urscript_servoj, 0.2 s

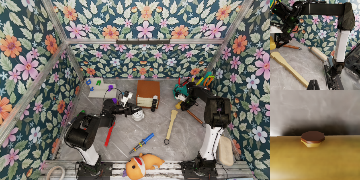R joints -3 122 90 -54 -2 -42, 414 -322 19, 5 4 -100, 63 -77 0, 43. L joints -18 98 37 73 71 -45, 289 43 216, 1 -100 5, -83 2 56, 0. Camera -119 66 889, 64 1 -77, 0 -100 -1
servoj([-0.0471, 2.1281, 1.5712, -0.9456, -0.0384, -0.7283]) # right
rq_move(136) # right
servoj([-0.3090, 1.7104, 0.6491, 1.2732, 1.2375, -0.7936]) # left
rq_move(255) # left

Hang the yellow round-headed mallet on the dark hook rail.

rq_move(255) # right
